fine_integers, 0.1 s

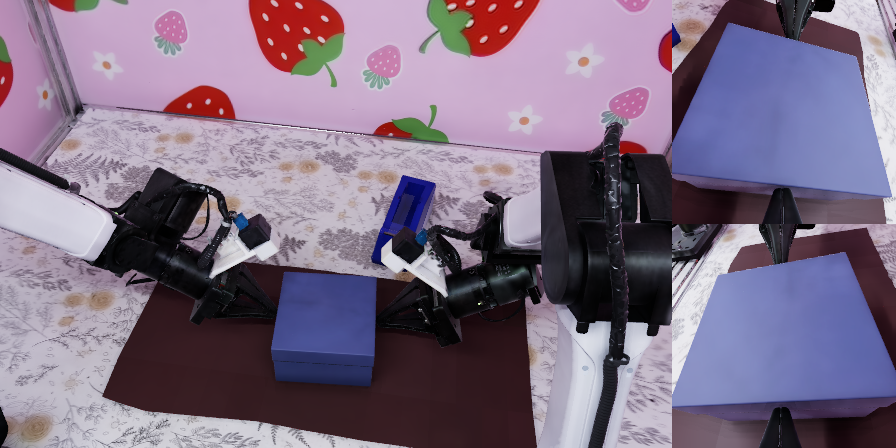R 273 -121 65, -17 86 -47, 98 9 -19, 0. L 258 36 71, 2 -85 -53, -96 -16 23, 0. Camera -218 -131 714, 71 11 -70, 16 -99 1
27281,-12077,6519,-15260,-14993,-7018,0,25750,3570,7061,17929,-13333,7581,0

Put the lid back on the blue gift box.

27496,-12628,4952,-15390,-15279,-6637,0,25511,3453,7697,17265,-13568,7785,0
